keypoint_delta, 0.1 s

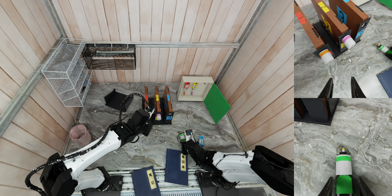R 254 856 331, -15 63 76, 98 -1 20, 40. L 14 686 369, 39 70 60, 84 0 -54, 28. Camera 878, 1 78 62, 100 -1 0

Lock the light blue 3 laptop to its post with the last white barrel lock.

R503508499495499497485502499 L500500500504500497496500502
